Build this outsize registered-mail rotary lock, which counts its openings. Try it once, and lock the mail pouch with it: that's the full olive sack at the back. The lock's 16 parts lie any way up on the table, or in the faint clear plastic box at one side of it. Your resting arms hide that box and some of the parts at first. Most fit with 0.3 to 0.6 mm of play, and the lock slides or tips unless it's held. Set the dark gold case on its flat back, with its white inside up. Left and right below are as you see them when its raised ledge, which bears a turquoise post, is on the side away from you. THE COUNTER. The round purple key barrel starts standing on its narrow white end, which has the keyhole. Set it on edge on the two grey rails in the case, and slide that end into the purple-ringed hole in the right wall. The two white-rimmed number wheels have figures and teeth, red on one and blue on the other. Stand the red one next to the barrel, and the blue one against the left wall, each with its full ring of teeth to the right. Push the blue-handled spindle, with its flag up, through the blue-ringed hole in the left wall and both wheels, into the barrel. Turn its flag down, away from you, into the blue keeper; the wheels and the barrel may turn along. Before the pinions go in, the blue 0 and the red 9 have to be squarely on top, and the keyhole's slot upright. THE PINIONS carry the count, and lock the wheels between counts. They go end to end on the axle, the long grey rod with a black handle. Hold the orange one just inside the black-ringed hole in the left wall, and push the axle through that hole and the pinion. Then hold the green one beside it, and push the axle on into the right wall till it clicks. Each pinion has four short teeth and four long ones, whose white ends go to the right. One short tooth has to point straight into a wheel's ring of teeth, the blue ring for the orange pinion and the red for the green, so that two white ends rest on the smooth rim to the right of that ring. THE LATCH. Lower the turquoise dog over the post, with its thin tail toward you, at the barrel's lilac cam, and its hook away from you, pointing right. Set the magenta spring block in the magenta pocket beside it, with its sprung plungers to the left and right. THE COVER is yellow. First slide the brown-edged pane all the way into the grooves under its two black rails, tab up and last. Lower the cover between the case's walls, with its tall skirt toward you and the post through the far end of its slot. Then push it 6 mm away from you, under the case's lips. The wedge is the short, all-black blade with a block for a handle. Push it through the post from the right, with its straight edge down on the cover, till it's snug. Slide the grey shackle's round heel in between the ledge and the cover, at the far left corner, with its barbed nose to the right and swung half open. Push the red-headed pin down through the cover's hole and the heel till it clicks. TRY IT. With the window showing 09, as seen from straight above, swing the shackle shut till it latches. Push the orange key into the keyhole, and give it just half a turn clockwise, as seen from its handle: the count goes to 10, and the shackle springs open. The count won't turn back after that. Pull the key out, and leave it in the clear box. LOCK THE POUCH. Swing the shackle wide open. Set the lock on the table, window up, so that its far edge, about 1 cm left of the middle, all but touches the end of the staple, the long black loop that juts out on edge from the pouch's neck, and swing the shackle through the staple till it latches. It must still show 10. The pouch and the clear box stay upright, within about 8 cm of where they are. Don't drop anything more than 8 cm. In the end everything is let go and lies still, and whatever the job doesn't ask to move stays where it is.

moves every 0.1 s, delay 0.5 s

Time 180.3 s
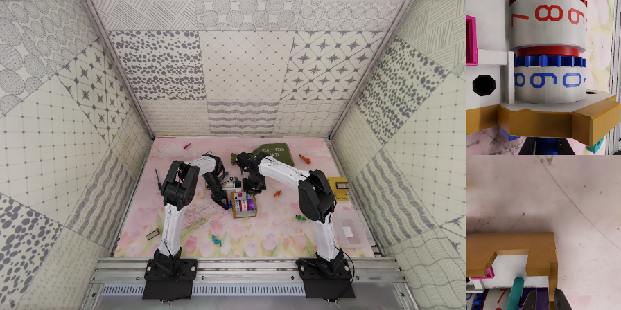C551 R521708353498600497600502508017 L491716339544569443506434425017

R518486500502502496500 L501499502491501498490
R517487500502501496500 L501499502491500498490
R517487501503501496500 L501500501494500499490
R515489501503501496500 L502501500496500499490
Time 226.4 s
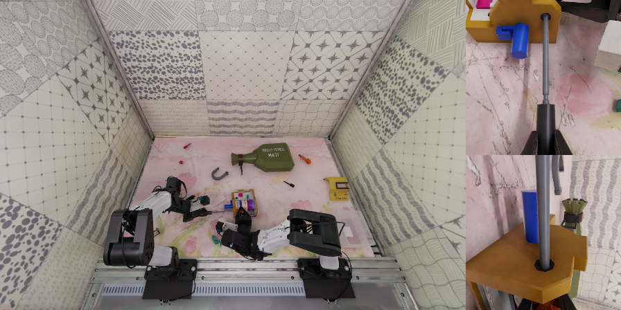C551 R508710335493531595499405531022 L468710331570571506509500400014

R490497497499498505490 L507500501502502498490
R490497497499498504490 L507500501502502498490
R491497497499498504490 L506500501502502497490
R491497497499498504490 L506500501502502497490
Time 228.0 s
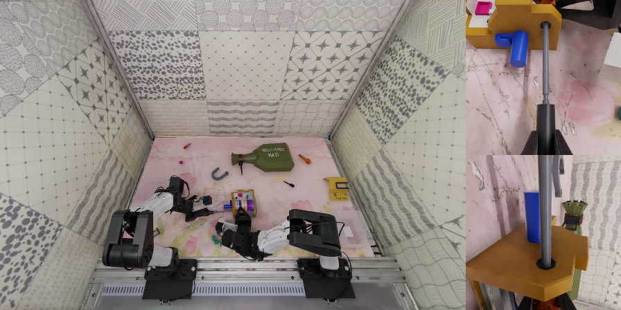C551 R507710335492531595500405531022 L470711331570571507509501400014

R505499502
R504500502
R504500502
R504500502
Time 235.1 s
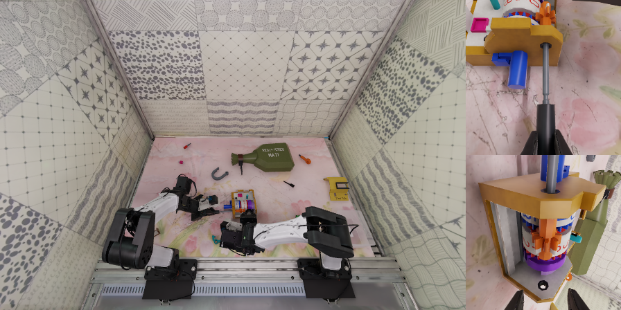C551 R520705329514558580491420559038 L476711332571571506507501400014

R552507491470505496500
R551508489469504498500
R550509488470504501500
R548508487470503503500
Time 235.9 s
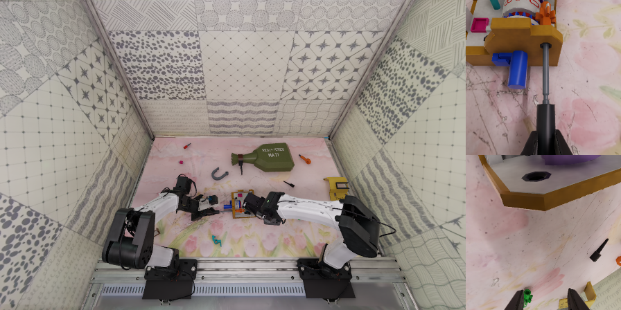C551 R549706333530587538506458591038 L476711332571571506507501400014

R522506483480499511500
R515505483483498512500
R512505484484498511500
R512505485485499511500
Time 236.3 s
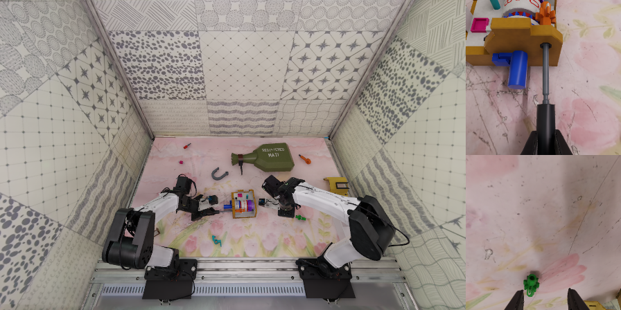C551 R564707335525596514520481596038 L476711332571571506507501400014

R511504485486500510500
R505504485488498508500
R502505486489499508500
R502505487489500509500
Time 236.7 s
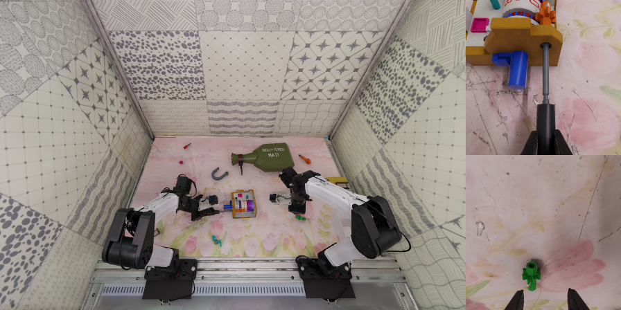C551 R572709335514599500525496597038 L476711332571571506507501400014

R504506487489502510500
R504506488488502511500
R501505488489501511500
R498504487491500508500
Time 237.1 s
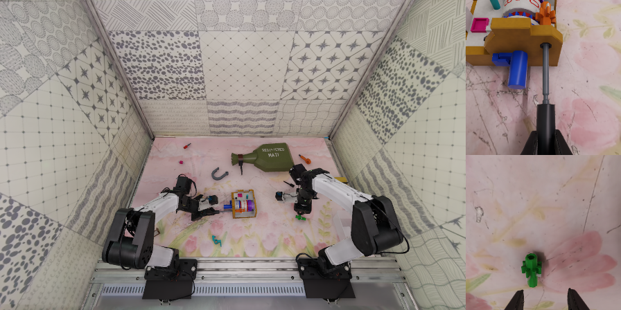C551 R575710334507600494528504596038 L476711332571571506507501400014

R496500488493498506500
R495499489494498505500
R496499489494498504500
R497499489494499503500
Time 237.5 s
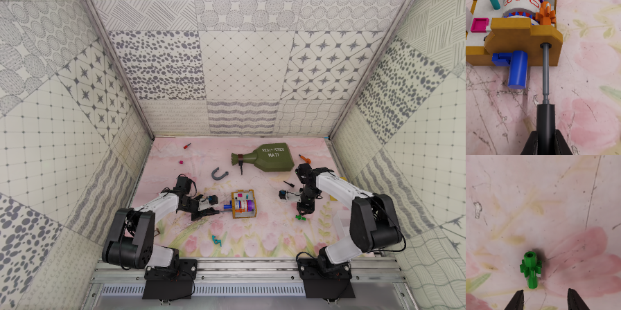C551 R578712334499599487532512594038 L476711332571571506507501400014

R497499489494499503500
R498500491495499503500
R498500494496499502500
R499500496
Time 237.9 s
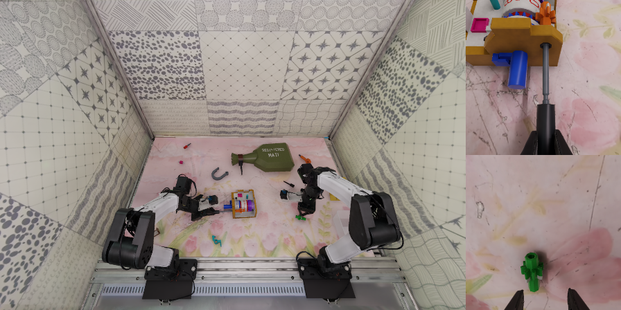C551 R578712334497599486531514594038 L476711332571571506507501400014

hold
hold
hold
hold
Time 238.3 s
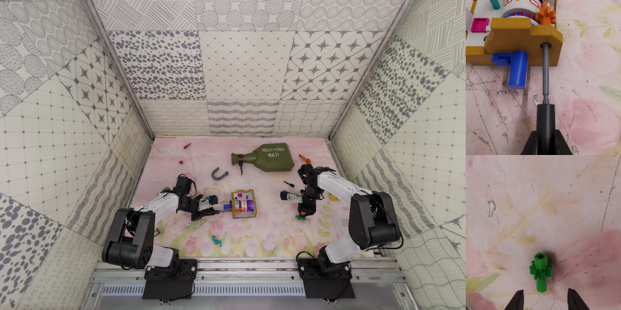C551 R577712332494598482530519593038 L476711332571571506507501400014

hold
R499506500
R499512499
R498516498
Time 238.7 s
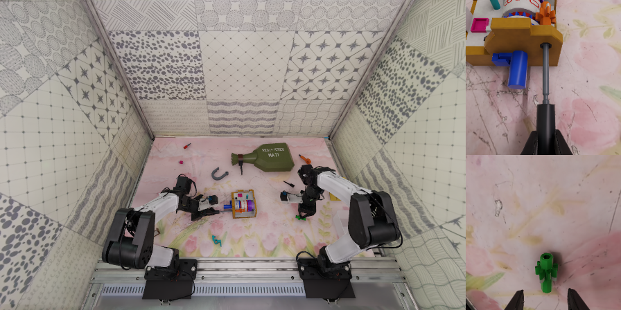C551 R577712331494598480530520593038 L476711332571571506507501400014

R499519497
R499515499
R499513500
R498512500
R498514498
R498513498
R498512498
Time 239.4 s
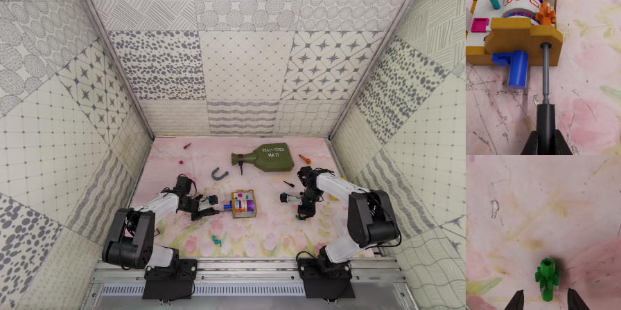C551 R577715330494598480530521593038 L476711332571571506507501400014

R498511499
R498509499
R498508498
R498507498
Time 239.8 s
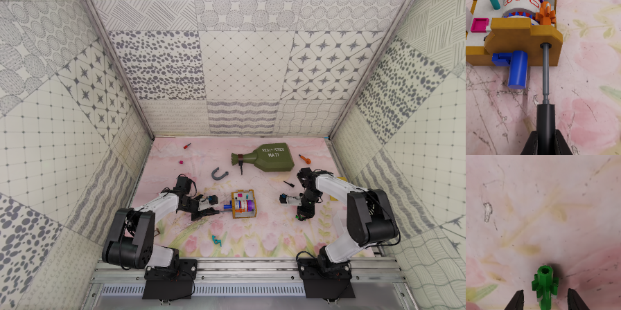C551 R577718330494598480530521593038 L476711332571571506507501400014

R498506498
R498506498
R498506497
R499505498
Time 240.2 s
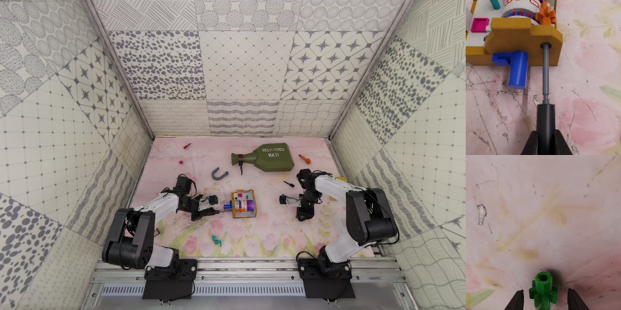C551 R577719330494598481530520593038 L476711332571571506507501400014

R499503499
hold
hold
hold
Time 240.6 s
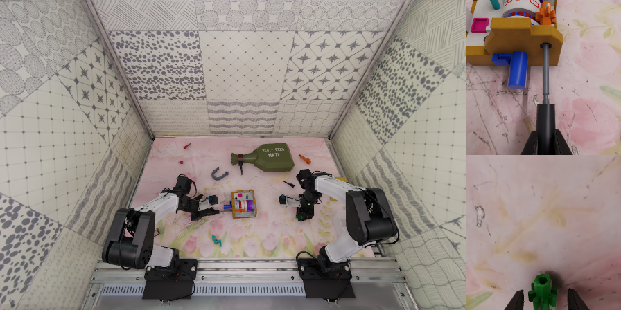C551 R577720330494598481530520593038 L476711332571571506507501400014

hold
R501499499499500500463
R500499499500500500463
R500499499500500500479
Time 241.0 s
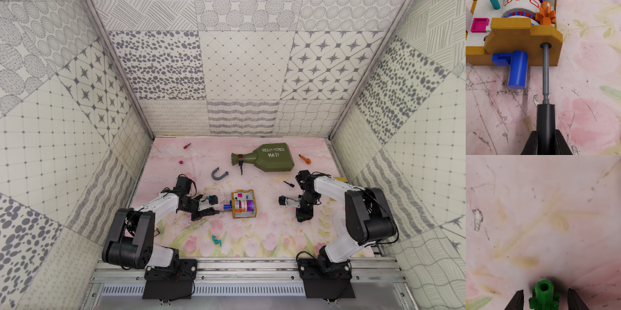C551 R577721330494598481530520593038 L476711332571571506507501400014

R501499499500500500479
R500499500500500500479
hold
hold
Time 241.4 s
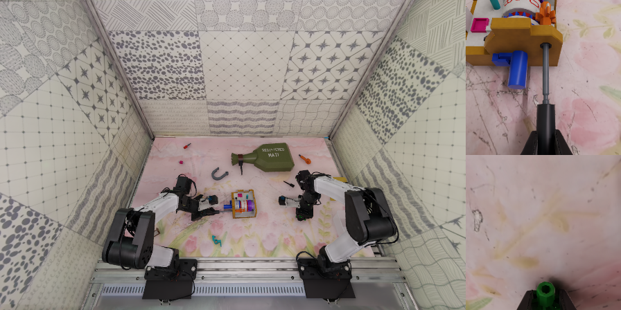C551 R577721330494598481530520593022 L476711332571571506507501400014

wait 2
R500496500
R500492500
R500478500
R500464501
R496457503505497495490
R493459500507494490490
R488469495509491484490
R487476494511491480490
R485480497515493480490
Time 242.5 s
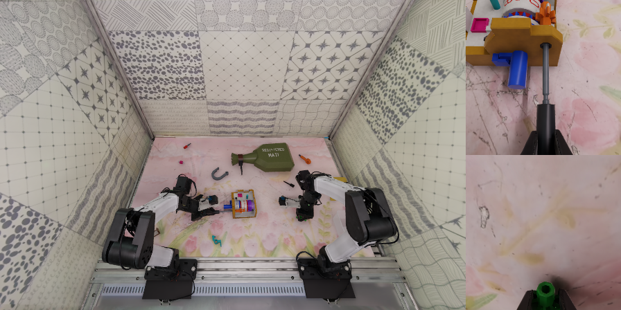C551 R577717330494598480530521593022 L476711332571571506507501400014

R483481502518494481490
R481481506522496483490
R478481508525496484490
R476482509527497486490
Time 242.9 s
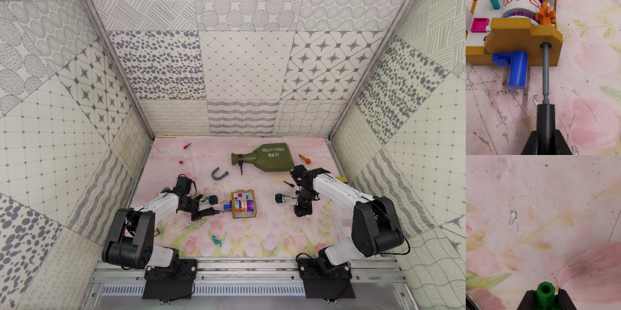C551 R570707328505599488520510597022 L476711332571571506507501400014

R474482510528497489490
R472484511529498491490
R471486512530498493490
R469488512531497495490
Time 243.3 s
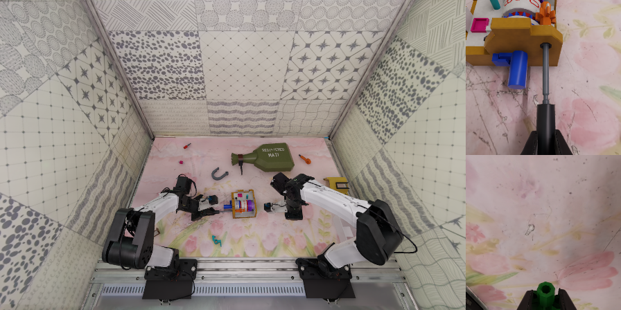C551 R561704325522597505507493600022 L476711332571571506507501400014

R466487514532497498490
R463487515533496502490
R460487515533496505490
R460487515533495507490
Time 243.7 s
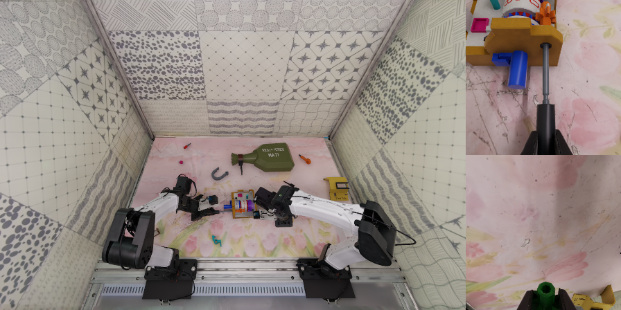C551 R551701323530591529495471596022 L476711332571571506507501400014

R459488514533495509490
R458489513533495512490
R459490512532494513490
R461492511531494515490
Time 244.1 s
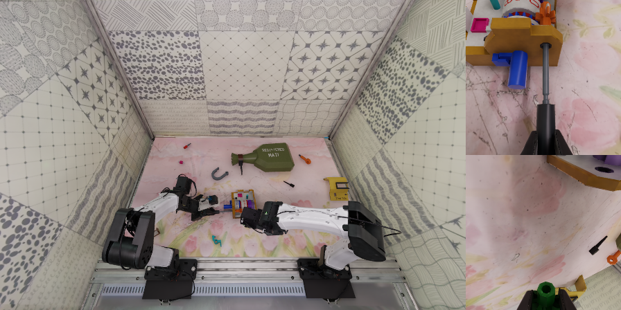C551 R541701322529580552486450585022 L476711332571571506507501400014

R464494510531493516490
R466495509530493518490
R466496508529493519490
R473492509523496516490
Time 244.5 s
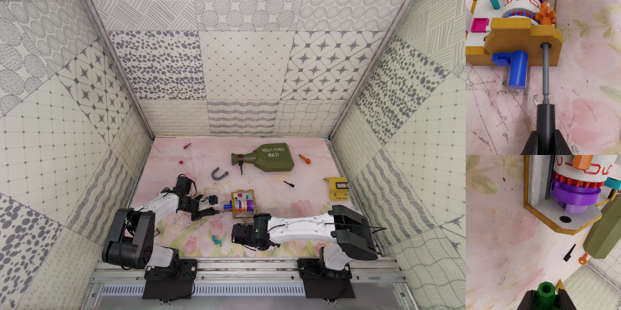C551 R530701322519566572483430569022 L476711332571571506507501400014

R477494511520497515490
R482495513518498515490
R486498513517498513490
R488496514513499510490
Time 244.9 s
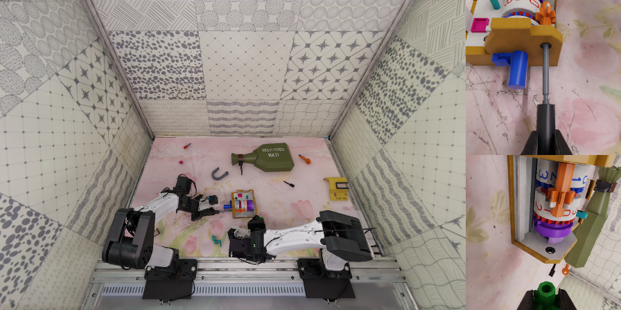C551 R523704322505551586486415551022 L476711332571571506507501400014

R487491514511501509490
R489489515509502508490
R494491516508503506490
R497493515508503505490
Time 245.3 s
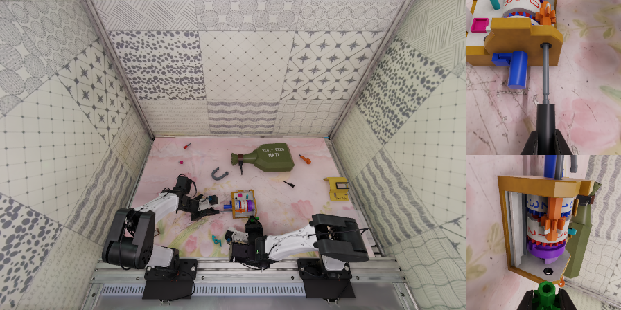C551 R519707323496541591491409540022 L476711332571571506507501400014

R498494514507503504490
R498493511507503504490
R498492509506503504490
R499491507506504504490
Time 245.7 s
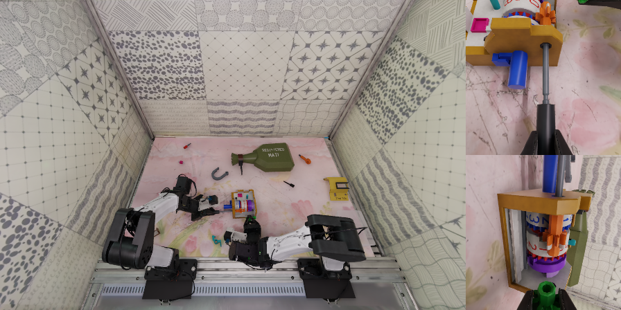C551 R516708325492537592494407537022 L476711332571571506507501400014

R500492506505504504490
R500492506505504504490
R500492506505504504490
R500492506505504504490
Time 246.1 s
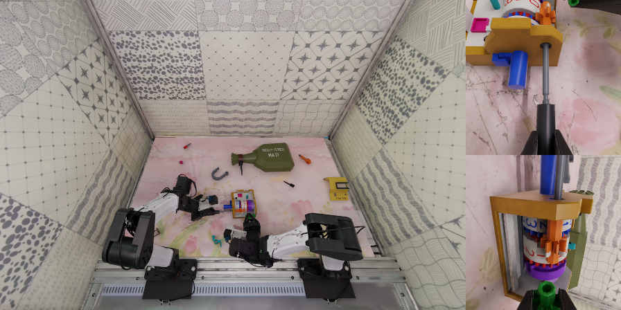C551 R516708327492536593494407536022 L476711332571571506507501400014

R499493505504503503490
R498494503503502503490
R498496501
R498497500
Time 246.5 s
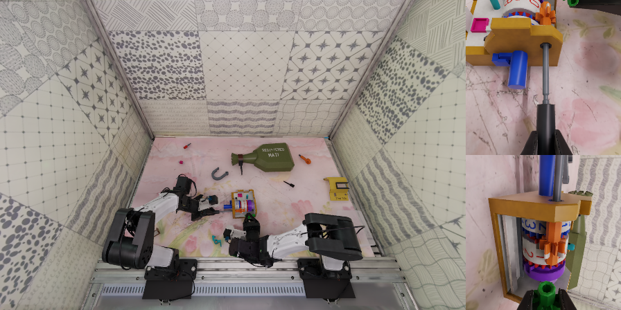C551 R516708328492535593495406535022 L476711332571571506507501400014

R498499500
hold
hold
hold
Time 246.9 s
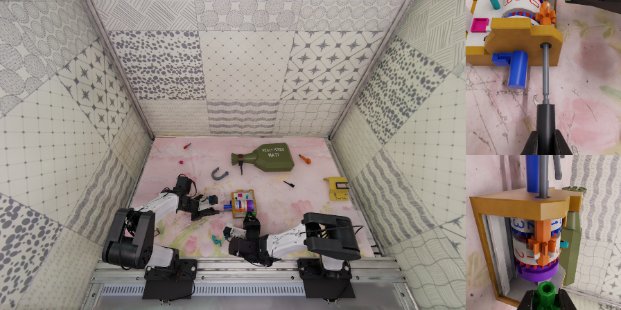C551 R516707329494531595498405531022 L476711332571571506507501400014

hold
R500502501
R500502503
R500504505
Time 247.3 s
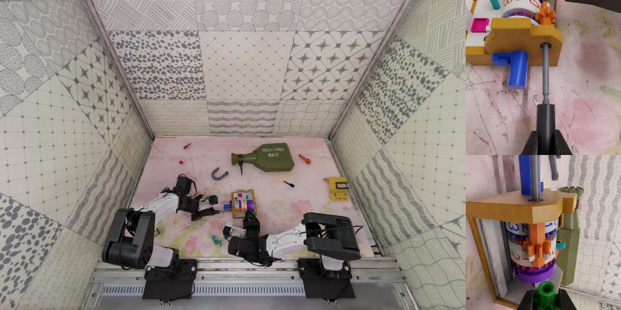C551 R516706329494531595499405531022 L476711332571571506507501400014

R501505506499499498490
R501507505499498497490
R501508504498498496490
R503508502498498496490
R504508501498498497490
R505507500498497497490
R506508500498497497490
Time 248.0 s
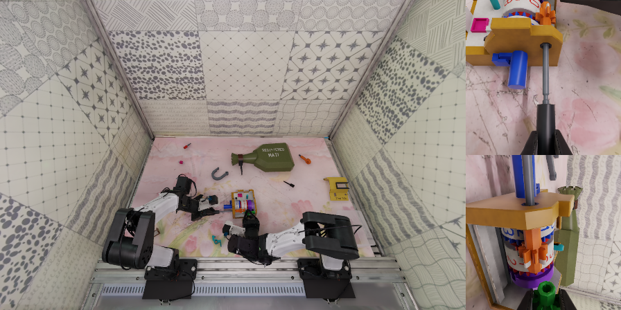C551 R515706331495530595501405530022 L476711332571571506507501400014

R506507500497498497490
R504506500497498498490
R503506501497498499490
R503506502498498499490
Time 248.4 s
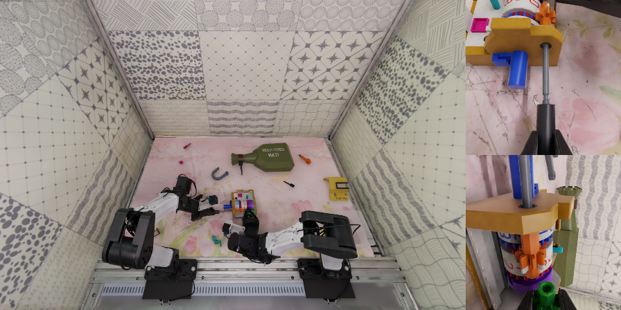C551 R516706332495529595500404529022 L476711332571571506507501400014

R503507502498498499490
R503507503498498498490
R502508502498498497490
R502509502497498497490
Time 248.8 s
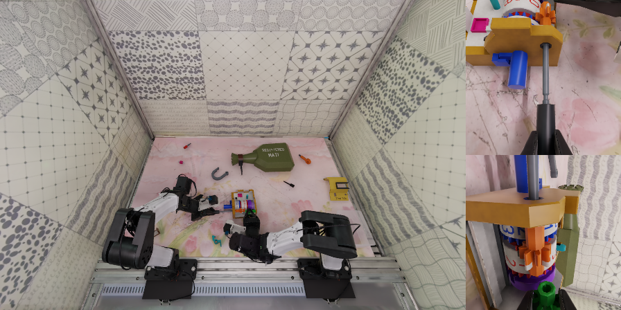C551 R517707332495530595499405530022 L476711332571571506507501400014

R502509501497497497490
R501508501497497497490
R501508500498498497490
R501508499498498497490
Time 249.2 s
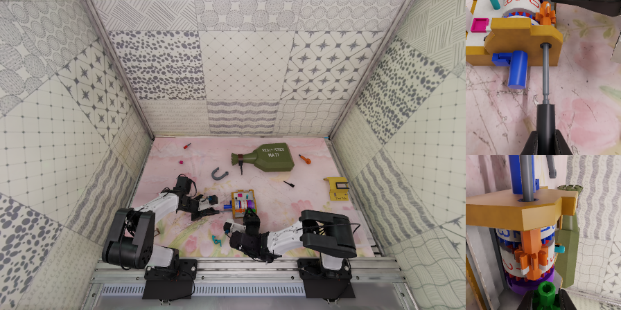C551 R516707334495529595500404529022 L476711332571571506507501400014

R502507498498498498490
R502505498498498498490
R502505498498498498490
R502505498498498498490
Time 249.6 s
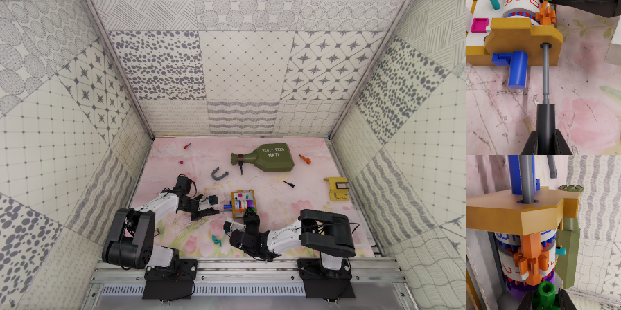C551 R516708334495530595499404530022 L476711332571571506507501400014

R501504499
R501502499
hold
hold
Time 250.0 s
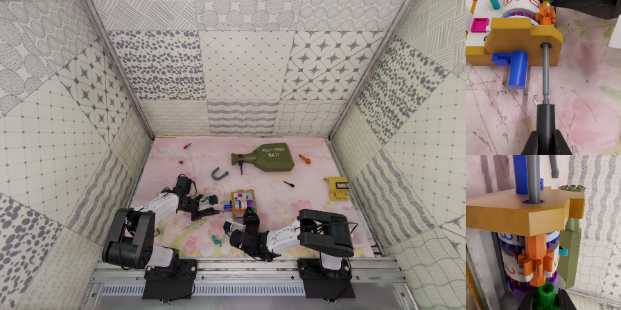C551 R516708334495530595499405530022 L476711332571571506507501400014

hold
hold
R501500499
R500501499
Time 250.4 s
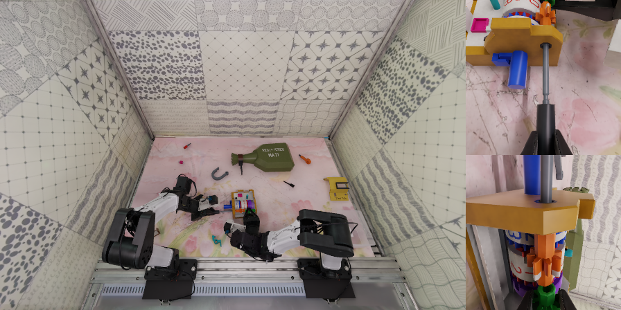C551 R516709334493532595497405531022 L476711332571571506507501400014

R500501498
R500502498
R500502498
R501502499
R500502499
R499502499
R499502499
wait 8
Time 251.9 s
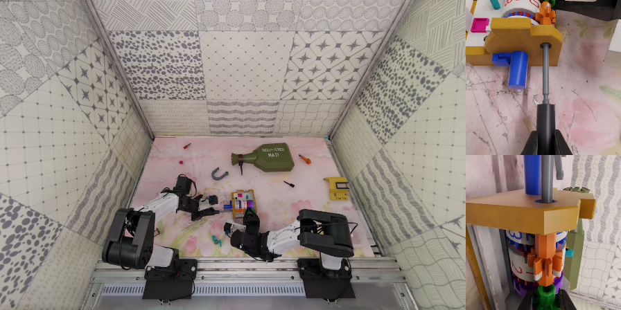C551 R516709334494532595498405532022 L476711332571571506507501400014

hold
hold
hold
hold
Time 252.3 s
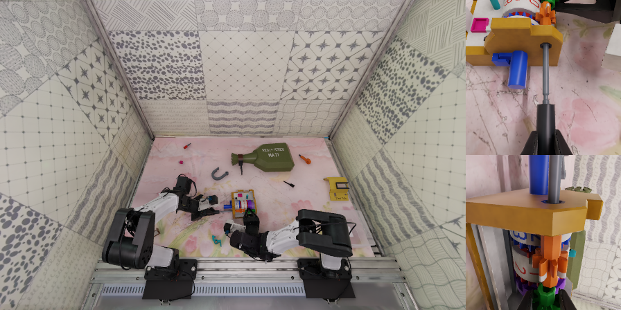C551 R516710334494532594497405532022 L476711332571571506507501400014

R499498500
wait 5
R500499502
R501501503
R500501504
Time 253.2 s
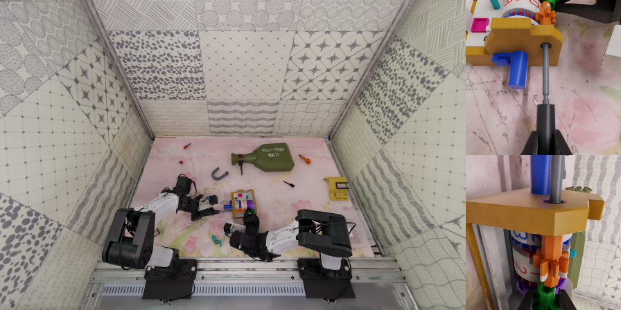C551 R516710334494532595496405532022 L476711332571571506507501400014

R500501504
R499502503
R499502504
R499501504
R500500504
R500500503
R500500503
R500501502
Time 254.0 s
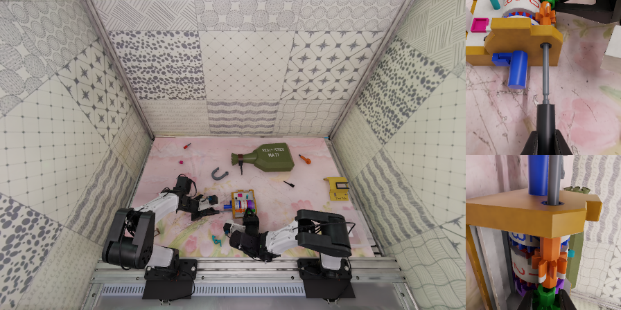C551 R516710334495531595496405531022 L476711332571571506507501400014

R500501502
R500501502
R500501502
hold
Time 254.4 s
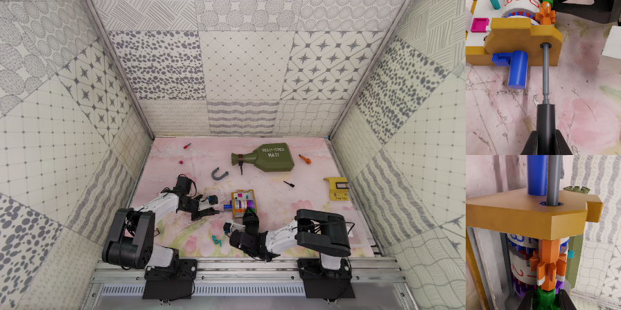C551 R516710334495531595496405531022 L476711332571571506507501400014

hold
hold
hold
hold
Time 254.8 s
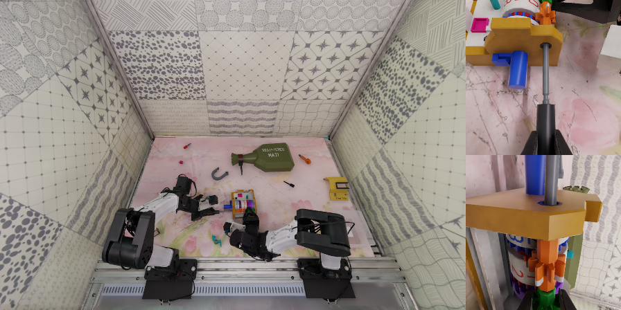C551 R516710335495531595496405530022 L476711332571571506507501400014

R497500499499499501490 L502500499
R496499498499499502490 L505500498
R494499498499498503490 L506500498
R491498497498497504490 L507500499502500500490
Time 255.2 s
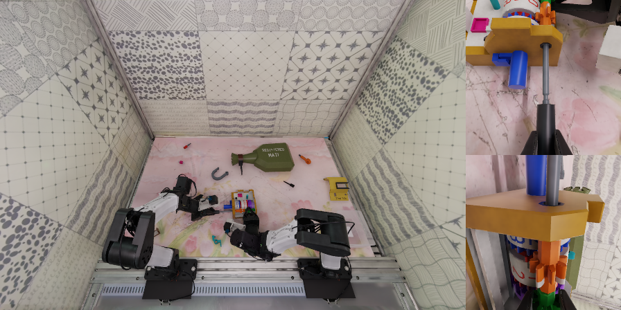C551 R516710335494531595496405531022 L476711332571571506507501400014

R490498497498497505490 L507500499
R488497496497496506490 L507500499
R488497497498497506490 L506500499
R489497497498497506490 L506500499
R489497497498497506490 L506500499
